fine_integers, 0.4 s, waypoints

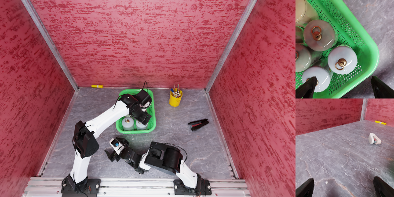R 211 164 67, 56 80 -23, 82 -57 0, 89. L 351 -15 170, 23 -18 -96, -59 -81 0, 87. Camera -96 -51 923, 62 0 -78, 1 -100 1
21116,16373,6663,-18539,-9682,-14752,8860,35085,-1482,17044,28665,-9408,4261,8730

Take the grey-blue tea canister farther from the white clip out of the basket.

21110,16384,6652,-18542,-9684,-14751,8860,36075,-1647,9406,29498,-7978,3871,8817
